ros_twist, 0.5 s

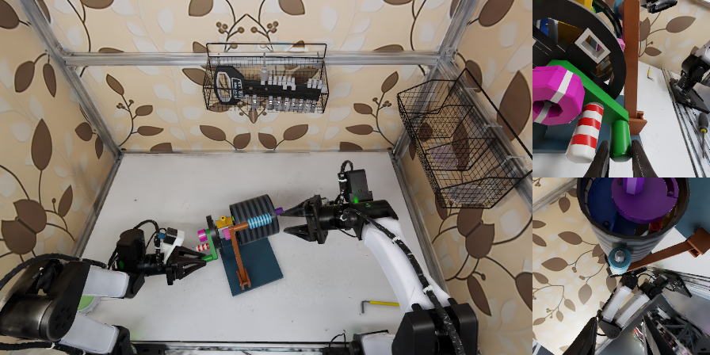R 267 -112 255, 12 91 -39, -62 -24 -75, 39. L 228 122 114, 17 -97 -15, -93 -21 31, 18. Camera -112 -78 901, 63 3 -78, 2 -100 -2

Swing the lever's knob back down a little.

right_twist: {linear: {x: 0.000, y: 0.000, z: 0.000}, angular: {x: 0.00, y: 0.00, z: 0.00}}
right_gripper: {position: 0.039}
left_twist: {linear: {x: 0.001, y: -0.004, z: -0.002}, angular: {x: 0.13, y: 0.00, z: 0.17}}
left_gripper: {position: 0.013}
